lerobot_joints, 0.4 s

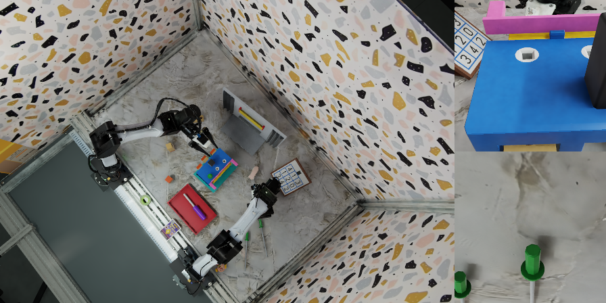R joints 8 125 103 -84 19 -50, 359 -313 77, -21 -36 -91, 87 -50 -1, 35. L joints -18 106 71 -5 60 35, 380 34 189, 11 -94 -32, -99 -12 -1, 43. Camera 289 -169 1508, 10 12 -99, 76 -65 0
{"right_j1.pos": 7.8, "right_j2.pos": 125.4, "right_j3.pos": 102.5, "right_j4.pos": -84.4, "right_j5.pos": 18.7, "right_j6.pos": -49.6, "right_grip.pos": 38, "left_j1.pos": -18.1, "left_j2.pos": 105.7, "left_j3.pos": 70.5, "left_j4.pos": -4.5, "left_j5.pos": 59.7, "left_j6.pos": 35.2, "left_grip.pos": 46}

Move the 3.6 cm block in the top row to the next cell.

{"right_j1.pos": 7.8, "right_j2.pos": 125.4, "right_j3.pos": 102.5, "right_j4.pos": -84.4, "right_j5.pos": 18.7, "right_j6.pos": -49.6, "right_grip.pos": 39, "left_j1.pos": -18.2, "left_j2.pos": 105.7, "left_j3.pos": 69.6, "left_j4.pos": -3.0, "left_j5.pos": 59.2, "left_j6.pos": 34.3, "left_grip.pos": 47}
